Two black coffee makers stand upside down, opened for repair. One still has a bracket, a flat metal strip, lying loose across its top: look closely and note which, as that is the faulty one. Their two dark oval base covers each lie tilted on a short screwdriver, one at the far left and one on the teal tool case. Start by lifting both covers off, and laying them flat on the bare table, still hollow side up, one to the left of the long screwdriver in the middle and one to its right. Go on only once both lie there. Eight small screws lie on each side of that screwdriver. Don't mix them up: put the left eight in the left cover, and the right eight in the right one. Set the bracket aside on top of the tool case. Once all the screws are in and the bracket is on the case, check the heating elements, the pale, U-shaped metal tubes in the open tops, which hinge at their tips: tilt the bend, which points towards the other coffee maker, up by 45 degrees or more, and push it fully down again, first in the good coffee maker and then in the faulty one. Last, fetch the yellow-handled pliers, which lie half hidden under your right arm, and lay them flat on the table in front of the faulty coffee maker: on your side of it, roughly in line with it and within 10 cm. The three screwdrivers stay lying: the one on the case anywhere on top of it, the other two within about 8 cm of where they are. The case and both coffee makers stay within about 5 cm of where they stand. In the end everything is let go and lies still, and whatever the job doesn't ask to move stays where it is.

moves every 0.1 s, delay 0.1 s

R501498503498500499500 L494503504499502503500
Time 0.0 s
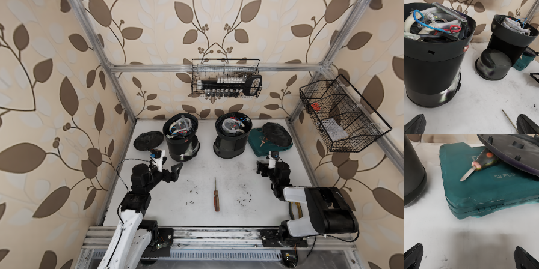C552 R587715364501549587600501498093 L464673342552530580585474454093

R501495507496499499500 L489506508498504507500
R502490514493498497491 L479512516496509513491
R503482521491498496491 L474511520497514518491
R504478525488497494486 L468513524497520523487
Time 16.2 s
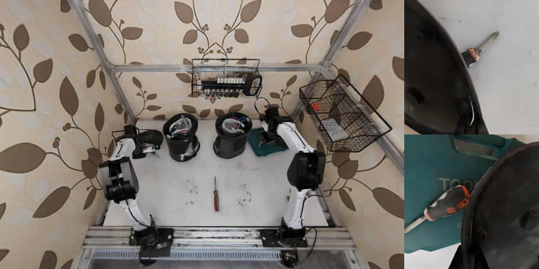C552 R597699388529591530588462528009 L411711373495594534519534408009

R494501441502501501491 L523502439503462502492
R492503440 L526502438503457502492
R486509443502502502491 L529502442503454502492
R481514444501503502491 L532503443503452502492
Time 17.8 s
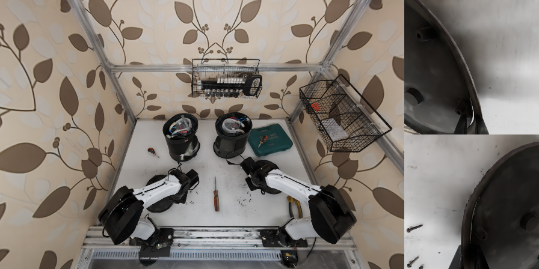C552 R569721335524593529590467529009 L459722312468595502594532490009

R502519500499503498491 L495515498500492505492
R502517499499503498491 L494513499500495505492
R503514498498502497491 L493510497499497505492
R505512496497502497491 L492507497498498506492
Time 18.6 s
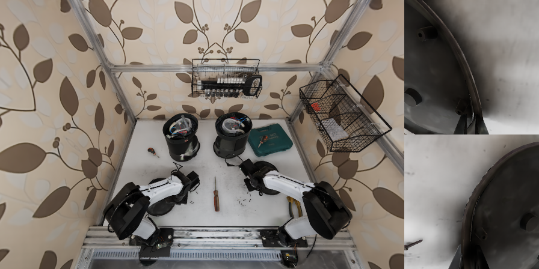C552 R568725336524592531591467527009 L459725312469595502595531496008

R504508495496502497491 L492504497498499505492
R502506495497502499491 L493502497499500505493
R501504496 L493502497499500504493
R499502496 L493502497499500504493
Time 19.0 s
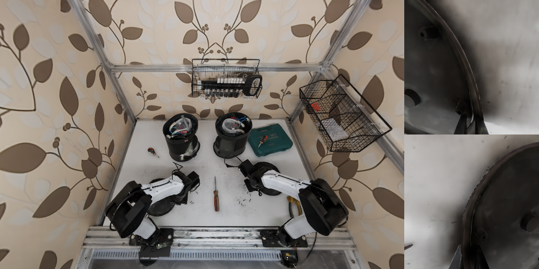C552 R570726336528591530590464527009 L459726312468595502595532497008

R499502496 L493502498498500504493
R499502497 L494502497498500504493
R499502498 L494502497498500504493
R498501499 L494502497499500503493
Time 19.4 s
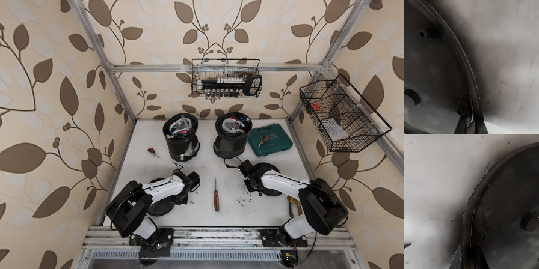C552 R570726335528592528590465526009 L459726312467594501594533497008

L494502497499501503493
L494502497499501503493
L494502497499500503493
L494502497499500503493
R499500500500500501514 L494502497499501503514
L494501497499501503505
R499499501500499501513 L494501497499501503515
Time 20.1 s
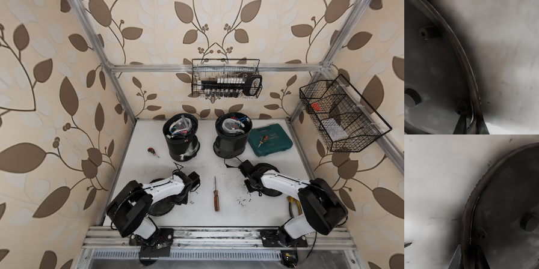C552 R571726335529591528590463525021 L458726311466594501594534497017

R496501500 L497499499499500502507
R494490498499498502500 L500488499499500501507
R493479497499498502500 L505478499
R492473496499501503500 L508471501498503498500
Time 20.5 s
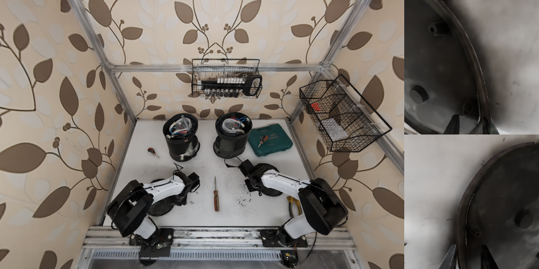C552 R569726334527593526591466525023 L456725311462593500593538496024

R495469497501503502500 L511466504499507496500
R495472488500515506500 L523470511497521491500
R494475477498525509500 L533474517494534488500
R491483468496533512500 L544483524491543486500
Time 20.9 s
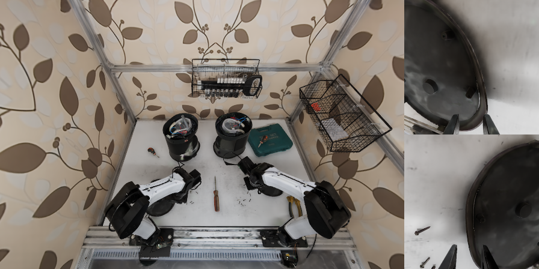C552 R566720332523595521595474514023 L460718314465594503592535484024

R490488463496537513500 L549489528490548484500
R490493461496539514500 L552496530489551484500
R490496461496540514500 L555498531489553482500
R491504462495541514500 L556501533490554481500
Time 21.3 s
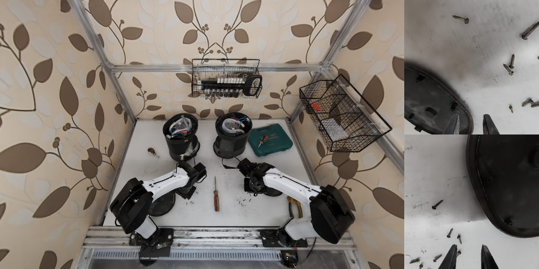C552 R561718320511599507596491474023 L474718322479598504575519436024

R492511463494541514500 L556504534491553480500
R495515474496533511500 L544509525493544482500
R496516487499525509500 L533512518495535483500
R497513499502515506500 L523510511498523486500
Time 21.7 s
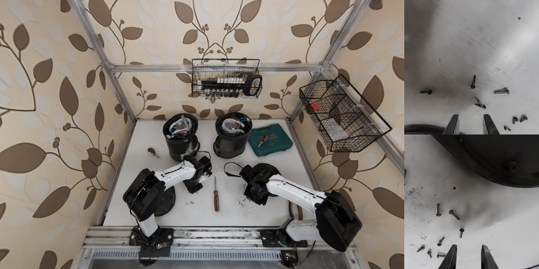C552 R560723311502600497584496445023 L482723328489599500548506413024

R498512505504508503500 L518509508500514489500
R500507506504502501500 L515504506501509491500
R502504506504500500500 L515500506501506492500
R504502504503499499500 L514496506501504492500
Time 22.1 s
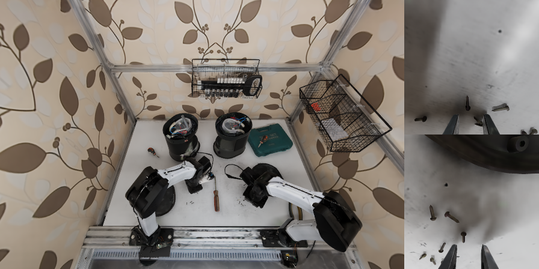C552 R558725311497600497580501439023 L483726329492600500539503408024

R505501503503498498500 L514495505501503493500
R506501503502498497500 L513495504500502493500
R506501502502498497500 L512495504500502493500
R506501502502498497500 L511495504501502494500
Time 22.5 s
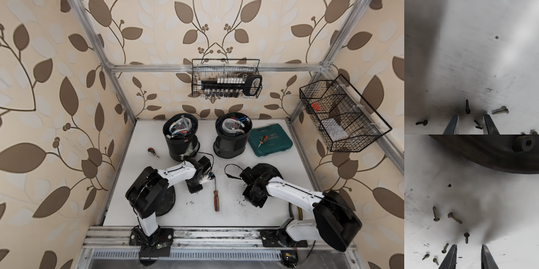C552 R558726311497600498579501439023 L485726329494600500538502408024

R506501502502498497500 L509495505501501495500
R505500503502498498500 L506495505501500497500
R503499503 L504495504
R501499502 L502496503
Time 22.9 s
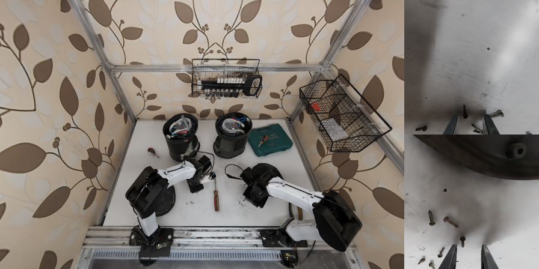C552 R559726312499600499580500440023 L487726330498600500537501407024

L500498501
hold
hold
hold
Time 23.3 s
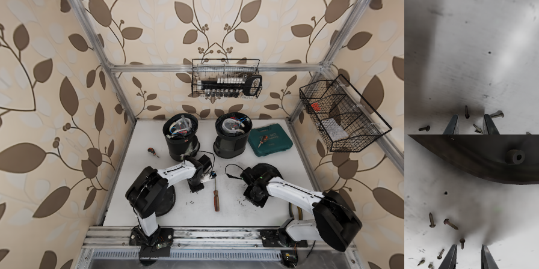C552 R560726312500600499580500440023 L487725330499600501537501407024

hold
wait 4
R498504502500502500500 L496503501500496500500
R496507504500503500500 L493507502499491499500
R496510503500503500500 L494509502500491499500
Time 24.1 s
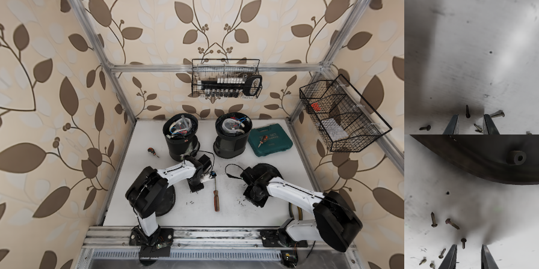C552 R559726313499600501580502440023 L486725331499600501540501408024

R498512501499503499500 L496512500499494499500
R500510500499503499500 L499512496
R500508500 L500511496
R500507499498502499495 L500510496499499500495
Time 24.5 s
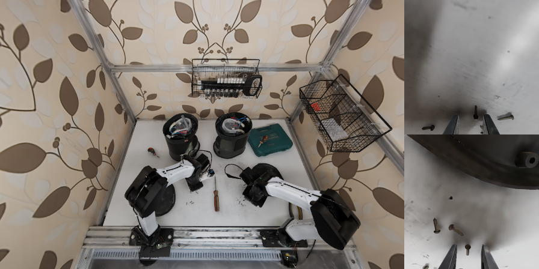C552 R559727313499600501579502439023 L485726332500600501543502410024

R501506498498502499495 L499508495498499500495
R501506498498501499492 L499508495498499501492
R500506499498501499492 L498508494498499501492
R499506500499501500493 L499508495498499501492
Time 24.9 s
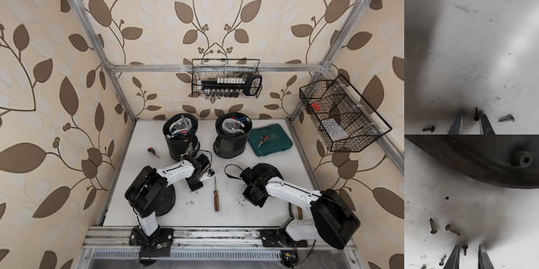C552 R560727313500600500579500439013 L486726332500600502544502410014

R498506501499501500494 L499508495498499501494
R498506500499501500495 L499508495498499501495
R498506500499501500495 L498508495498499501495
R498506500499501500495 L498508495
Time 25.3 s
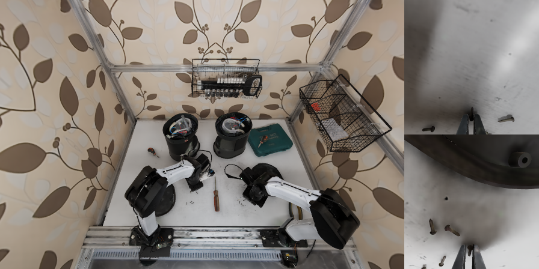C552 R559727313500600500579500438004 L486726332500600502544502410003

R499506500 L499508495
R499506500 L498508495
R498506500499500500506 L498508495
R498506500 L497508494498500501506
R498506500 L497507494
R499506500 L497507494
R498495500 L496495494497501501500
R498485500 L497482494497502501500
R507471507499503501500 L481471490498511501500
R514458516500506501500 L465460485499521501500
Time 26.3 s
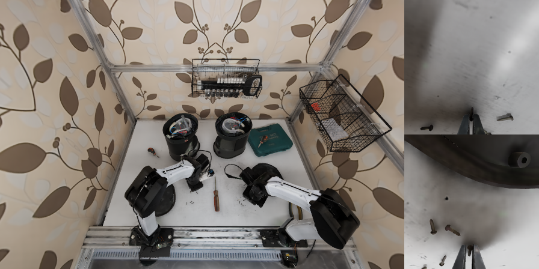C552 R559726313500600500578500438004 L484725330498600499543500410003

R529463526500507501500 L445464481501528499500
R541475530499506500500 L431476475500532500500
R547491530497503499500 L425492470499536501500
R546500532496501499500 L427499470498538501500
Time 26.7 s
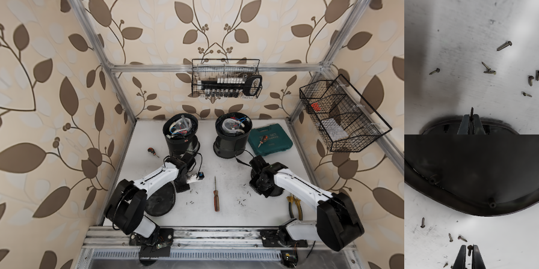C552 R571718325499600502568503427004 L464718324499600501524501403003

R529509524497498500500 L450508479499536500500
R515516516499497501500 L471517488500533499500
R503515509501496501500 L491519496501525499500
R499514505501496501500 L499516503503517499500
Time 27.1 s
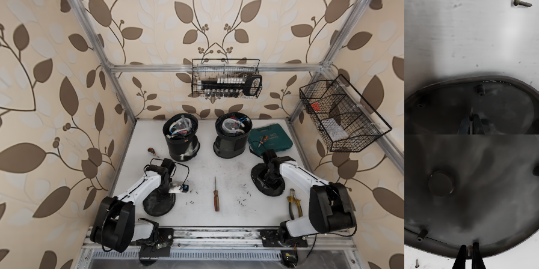C552 R579723331500600499566499425004 L450723317498600497497497400003

R498509503501497501514 L502507508504510498514
R498504502501498501512 L502501508503506498514
R499500501500498501507 L502498506502504499509
L501498503501503499500
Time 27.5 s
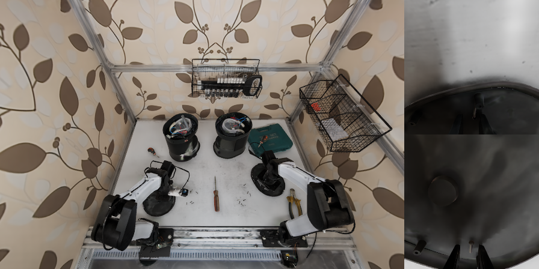C552 R579725332500600501567501426016 L450725318499600499490499400016

L501498502
L501497502
R499490499499500501500 L502485502501506499500
R498482499499501501500 L504473502501509499500
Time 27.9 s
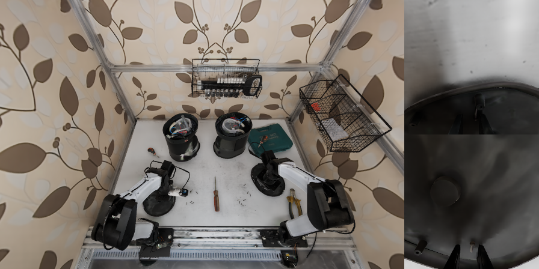C552 R579725331500600500568500427016 L451725318499600499488499401016

R486472501500504500500 L525468505501516499500
R474465505501506500500 L546468505501522499500
R460471506501508500504 L564481503499527500505
R453481504500510500500 L568493501497525501505
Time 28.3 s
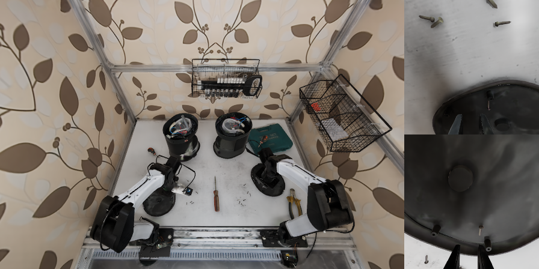C552 R572718334499600501567501426017 L463716322501600503465503406018

R452496502499513500505 L568502502497523502505
R453507502497514500500 L568503505498522501500
R467514502498513500500 L551511506500517500500
R479516505501512501500 L533519505501513499500
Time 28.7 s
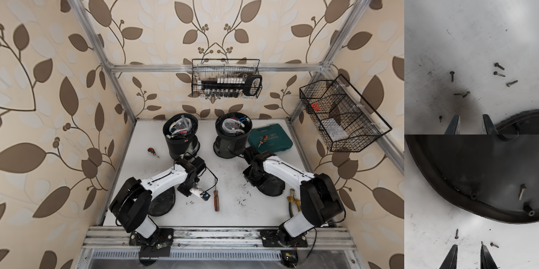C552 R558720333500600498563498422021 L485718323499600500441500419022

R490515506502509501500 L514520502500507499500
R495514504502507501500 L506518501500504499500
R497511501501504500500 L503512500
R498506500 L502507499
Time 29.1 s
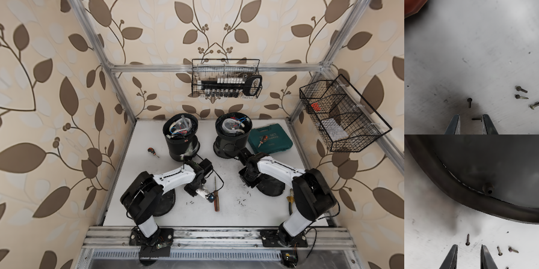C552 R556724334499600499557500418021 L488723323500600500437500423022

R498502500 L502504499
R498501500 L502503498
R499501499 L501503497
R499501498 L500503497
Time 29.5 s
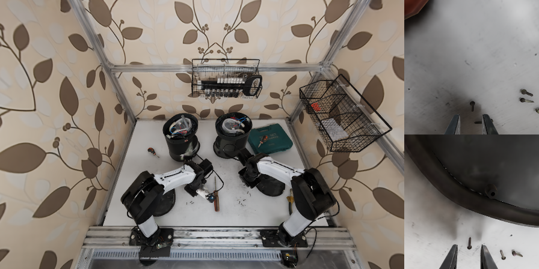C552 R556725335499600500557501418021 L489724324500600501436501423022

R499501498 L500502497
L500501498
hold
hold
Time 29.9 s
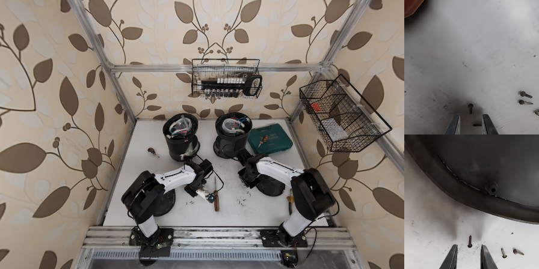C552 R555725335499600500556501417021 L488724323500600500436500423022

hold
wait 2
R500504499500501500500 L501504498
R499508498500503499500 L502508496500501501500
R499509498 L502509497
